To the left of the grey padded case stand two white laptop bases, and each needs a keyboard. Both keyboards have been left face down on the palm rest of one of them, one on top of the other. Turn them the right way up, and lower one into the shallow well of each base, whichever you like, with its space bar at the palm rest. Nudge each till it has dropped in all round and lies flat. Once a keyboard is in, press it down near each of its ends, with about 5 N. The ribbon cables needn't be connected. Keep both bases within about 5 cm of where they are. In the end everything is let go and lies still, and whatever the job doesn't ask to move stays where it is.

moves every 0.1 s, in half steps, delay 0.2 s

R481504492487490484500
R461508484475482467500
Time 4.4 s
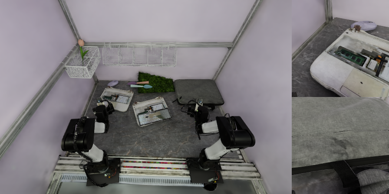C551 R599696381527535590596488476091 L420688380475530592596497527092

R423488484472466449491
R397460492476454437491
R376444501481446431478
R368442505485442426483
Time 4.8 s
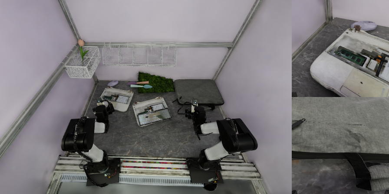C551 R588696378518542589595470495083 L420688380475530592596497527092

R361458501486438422472
R360468499488438419480
R359480497492436417470
R356490500495434417480
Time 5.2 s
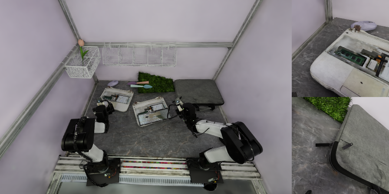C551 R562687379499543590575440529047 L420688380475530592596497527092

R355506499498432416472
R355512499501432419481
R356520500506434425482
R361524501508436432492
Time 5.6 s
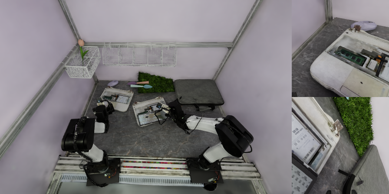C551 R536688378483548586532420551008 L420688380475530592596497527092

R388522503508450448500
R411518503507462462500
R446506503505476478500
R471498505504486488500
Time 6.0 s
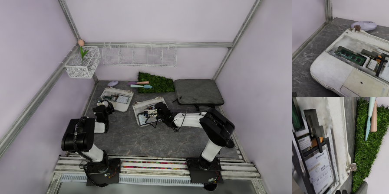C551 R517693377473553580493416553000 L420688380475530592596497527092

R485494503502494494500
R488494503
R488494503
R488494503
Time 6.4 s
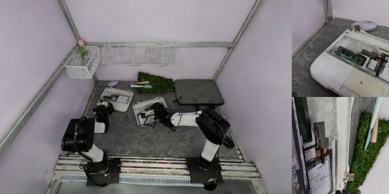C551 R515694377472554579486416552000 L420688380475530592596497527092

R490494503
R494498501
hold
hold
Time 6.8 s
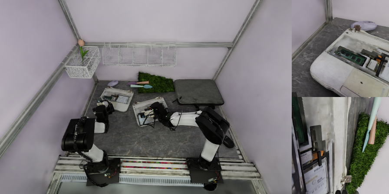C551 R514693378471553580485415551000 L420688380475530592596497527092

hold
hold
hold
hold
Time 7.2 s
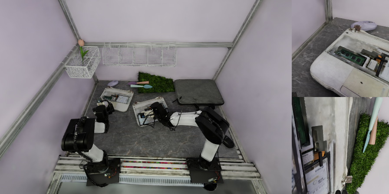C551 R514693378471554579485416552000 L420688380475530592596497527092

R495518506503500502500
R488538511505500507500
R491554508503500502500
R500560500498500499500
R507550495497498498500
R509544492497498498500
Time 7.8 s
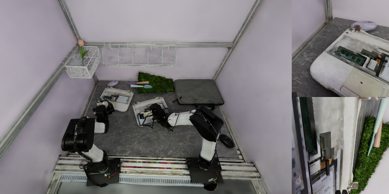C551 R512701379472555579484416552000 L420688380475530592596497527092

R512540489497500498500
R514542483495500496500
R517532472
R520528462
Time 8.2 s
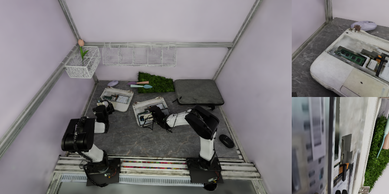C551 R513706378473556578482417553000 L420688380475530592596497527092

R524530450494500495500
R529532441491498493500
R532520447487498490500
R533510455486500489500
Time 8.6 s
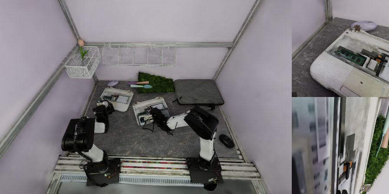C551 R513706375472553580483415550000 L420688380475530592596497527092

R521456483496504499500
R506402505508506512500
R509400479519504518500
R514412450528502522500
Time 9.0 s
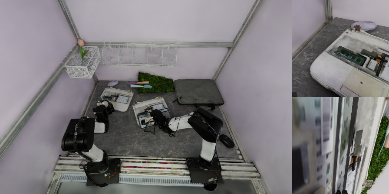C551 R515703371473556578480417553000 L420688380475530592596497527092

R531460413529500518514
R543494398526500513506
R545496402529502515500
R541478410531504522500
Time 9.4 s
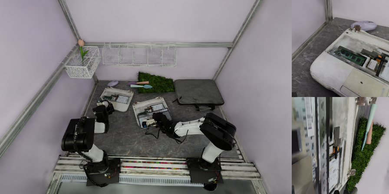C551 R517697359467546582483411543008 L420688380475530592596497527092

R526482426530500527506
R513494439524496527506
R513526474515500517532
R517554498506504505530
